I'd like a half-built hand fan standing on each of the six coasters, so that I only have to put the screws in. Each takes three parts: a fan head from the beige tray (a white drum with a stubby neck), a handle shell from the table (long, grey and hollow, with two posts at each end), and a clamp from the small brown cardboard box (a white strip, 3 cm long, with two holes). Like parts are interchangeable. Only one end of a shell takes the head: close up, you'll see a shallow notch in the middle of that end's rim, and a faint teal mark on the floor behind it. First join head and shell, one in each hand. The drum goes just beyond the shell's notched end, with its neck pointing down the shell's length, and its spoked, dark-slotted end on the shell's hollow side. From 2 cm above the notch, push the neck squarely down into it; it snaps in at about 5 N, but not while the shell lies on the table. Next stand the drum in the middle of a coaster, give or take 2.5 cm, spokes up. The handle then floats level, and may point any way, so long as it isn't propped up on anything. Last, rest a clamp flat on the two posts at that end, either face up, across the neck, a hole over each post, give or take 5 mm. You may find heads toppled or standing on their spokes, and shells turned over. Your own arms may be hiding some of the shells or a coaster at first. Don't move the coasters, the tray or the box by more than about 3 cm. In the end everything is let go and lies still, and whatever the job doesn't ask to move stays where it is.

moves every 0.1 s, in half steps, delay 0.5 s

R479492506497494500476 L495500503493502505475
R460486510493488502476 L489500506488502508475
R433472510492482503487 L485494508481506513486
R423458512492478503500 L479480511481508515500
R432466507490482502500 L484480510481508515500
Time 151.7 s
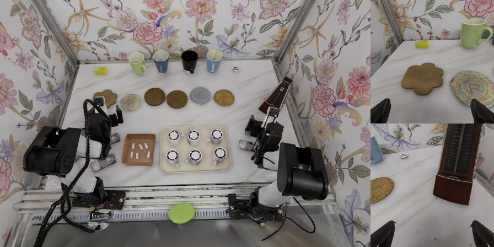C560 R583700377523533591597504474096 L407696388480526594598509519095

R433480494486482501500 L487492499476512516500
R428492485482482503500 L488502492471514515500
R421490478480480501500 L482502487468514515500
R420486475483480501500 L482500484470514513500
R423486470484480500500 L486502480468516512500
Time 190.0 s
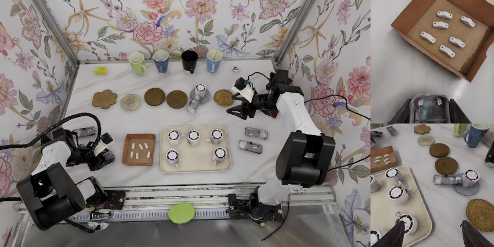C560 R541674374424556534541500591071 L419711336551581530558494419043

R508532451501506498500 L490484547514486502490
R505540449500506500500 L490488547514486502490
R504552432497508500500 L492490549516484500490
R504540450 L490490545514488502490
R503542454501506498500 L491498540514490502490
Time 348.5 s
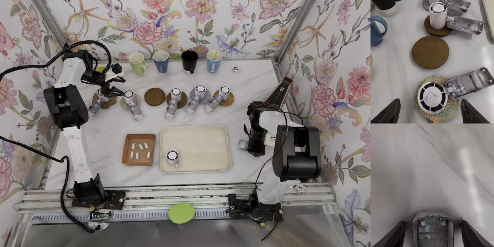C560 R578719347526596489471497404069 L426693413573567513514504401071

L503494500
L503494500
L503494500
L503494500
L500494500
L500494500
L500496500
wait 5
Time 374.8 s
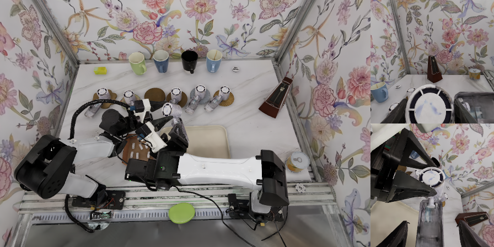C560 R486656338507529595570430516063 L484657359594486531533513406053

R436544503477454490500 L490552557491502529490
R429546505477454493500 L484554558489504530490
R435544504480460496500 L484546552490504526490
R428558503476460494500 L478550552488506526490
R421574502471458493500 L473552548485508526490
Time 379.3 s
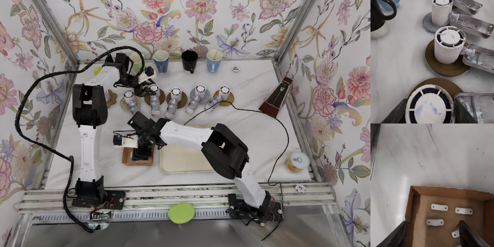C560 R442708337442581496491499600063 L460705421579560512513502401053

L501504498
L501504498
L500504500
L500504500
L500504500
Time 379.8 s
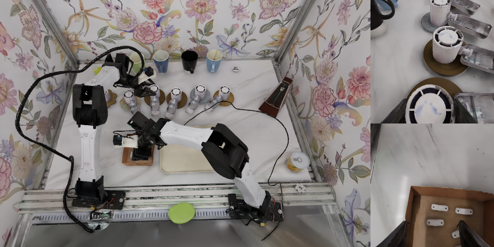C560 R442708337442581495491499600063 L460705421579560511513501401053

hold
L500504500
L499504502
L499504502
L499504502
L500506500
L499508502
L499510502
L497512500
L499514502
L500516500
L498518499
L498520499
L498522499
L498524499
L498526499
L500500500500500500490
hold
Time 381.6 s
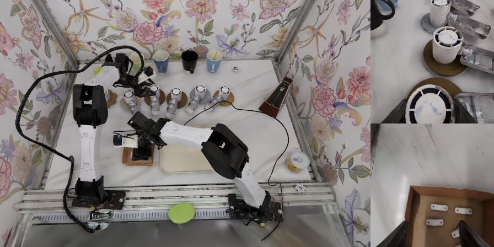C560 R442709337442581496491499600064 L460705421580559510513500401053

L500498500
L499496502
L499494502
L499496502
L499496502500500500514
L499496502
L500494500
L502484507507500501488
L501472511511500499487
L501470511511500499493
L502472510511500499500
L502472510511500499500
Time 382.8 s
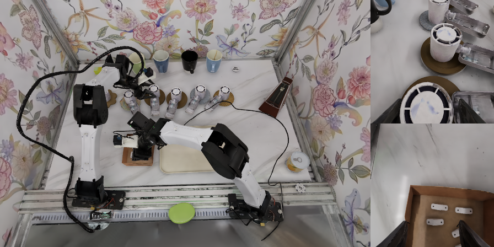C560 R442709337442581496491499600064 L460708420580560508513496401065

L499472510510500498500
L501474508508500499500
L502476504507500498500
L503480503
L500488500
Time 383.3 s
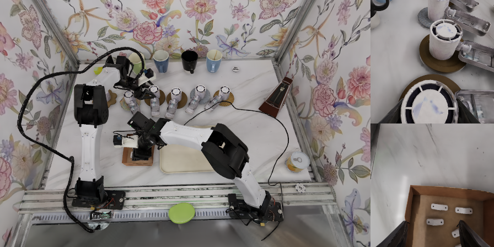C560 R442709337442581496491499600064 L460708420579560507513495401056

hold
L501508493
L501512493
L501508496
L501504498
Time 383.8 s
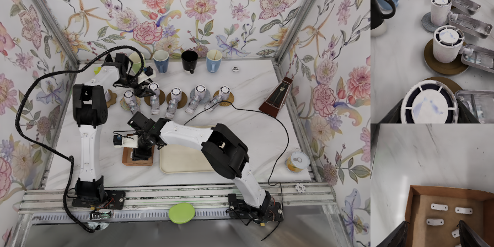C560 R442709337442581496491499600064 L460705421579560511513501401056

L501504498
L501504498
L501504498
L501504498
L501504498
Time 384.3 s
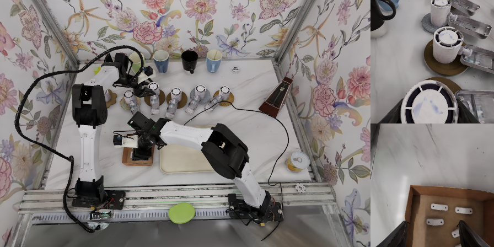C560 R442709337442581496491499600064 L460705421579560511513501401056

L501504498
L501504498
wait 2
L501504498
L501504498
hold
L500504500
L498504499
L500504500
L501504498
L500506500497500500500
L500510500
L499512502494500500500
L500514503
L499514504493500499500
L500512503
L500508503
L500506503
L502504504498500499500
L502506504
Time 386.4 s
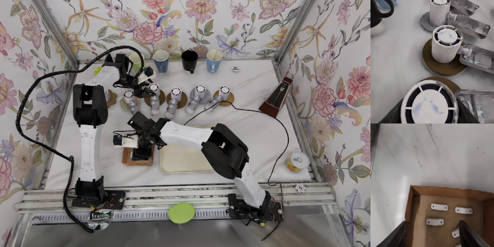C560 R442709337442581496491499600064 L460706420580560509513498401056

L502504504
L502502504
L502500504
L500498506
hold
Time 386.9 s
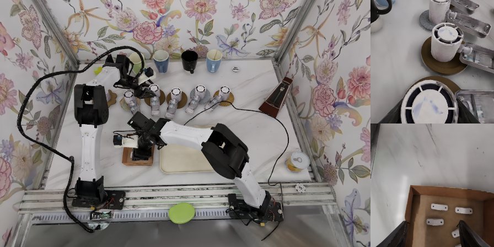C560 R442709337442581496491499600064 L460707420580560508513496401056

hold
hold
hold
hold
hold
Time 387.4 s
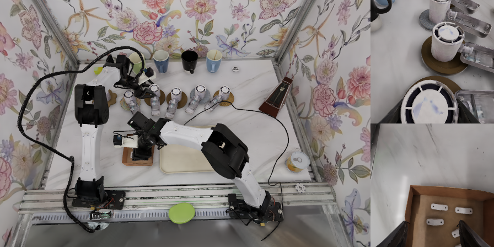C560 R442709337442581496491499600064 L460708421580560508512496401056

hold
hold
L500502500
L500504500
L500506500
L500506500
L500506500
L500506500
L500504500
L500504500
L498504499
L500504497
L500506497
L500504497
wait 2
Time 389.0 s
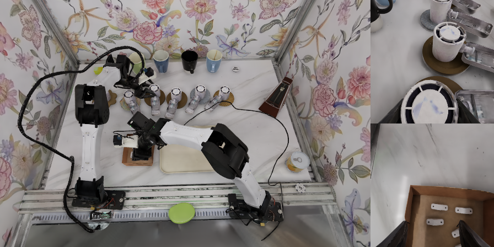C560 R442709337442581496491499600064 L460708421580559508513496401056

L500502497499500502504
hold
hold
hold
hold
hold
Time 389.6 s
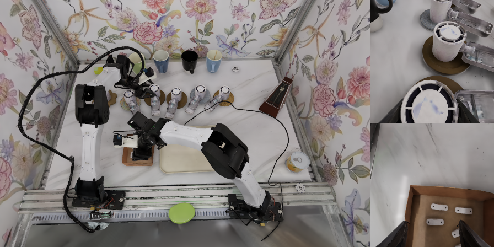C560 R442709337442581496491499600064 L460708421580559508513496401056

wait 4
R502516504504500501481 L498498499
R503530508504502501481 L497494500
R505532510504502501489 L497494500
R508542507 L499490502
R509544505 L499488502
R507548504 L499486502
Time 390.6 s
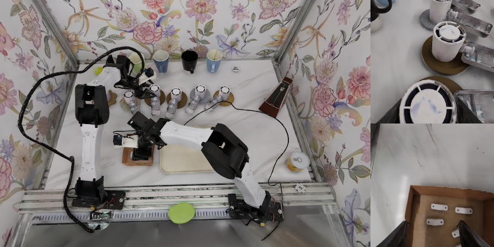C560 R442709337442581496491499600060 L460708421580559507512496401059

R509550502 L499486502
R509544502 L499486502
R511540502 L500484503
R513540501502502494500 L499482504
R514542499501502493500 L499480504
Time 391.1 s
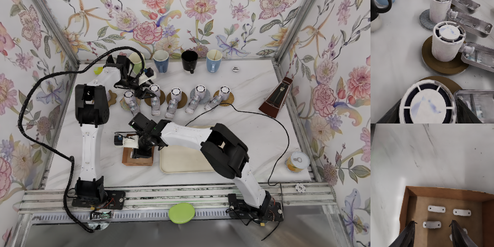C560 R442711338440580497492497600046 L460708421580559507512495401059

R514542496501502493500 L498480506
R512538495500500494500 L499484507
R512534495 L499484507
R510530495 L501484508
R510528495 L499484510
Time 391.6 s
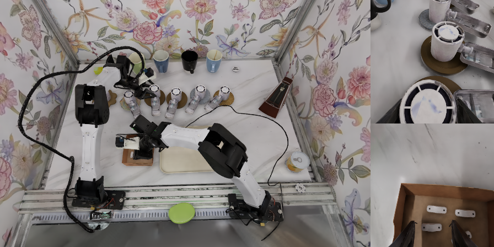C560 R442714338440580498492497600046 L460708420580559507512494401059

R510528495 L499484510
R511528496 L499488507
R510526495 L499492504
R507516498 L499496502
R503506500 L499496502
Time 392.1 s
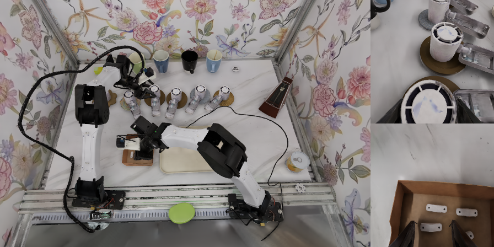C560 R443716338441580498493497600046 L460708420580560506512493401059

R503508500 L500494503
R503506500 L500494503
R503506500 L500494503
R503506500 L500494503
R503506500 L500494503
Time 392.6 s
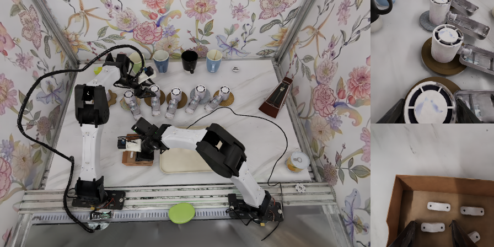C560 R443718338442581498493497600046 L460707421580560507513494401059

R503506500 L502494501
R503506500 L502494501
R503506500 L500494500
R501506498 L500496500
R501506498 L500496500
R503506500
R503506500
R501506498
R501506498
R503506500
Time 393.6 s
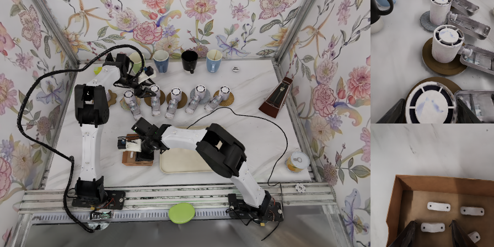C560 R443718338442581498493497600046 L460706421580560507513495401059

R503504500500500497460 L498502499498500499512
R501502498500500497460 L498502499498500499512
R504502501500500497474 L500502497498500499507
R504502501500500497473
R503502500500500497473
hold
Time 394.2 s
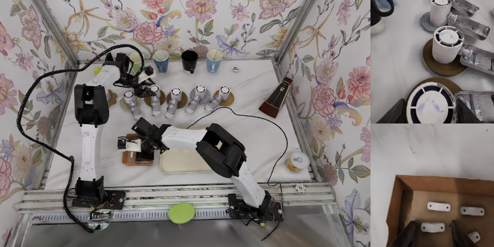C560 R443718338441581497492498600036 L460706421580560508513496401062

hold
hold
hold
hold
hold
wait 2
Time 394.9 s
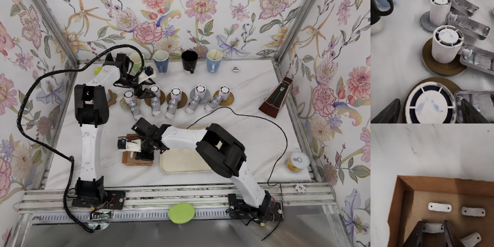C560 R443718338441581497492498600027 L460706421580560507513495401071

hold
hold
R502476501 L502498501500500500473
R502452501 L500498500500500500473
R504426511498508499490 L500498500500500500485
R503400521499514502490 L500500500500500500491
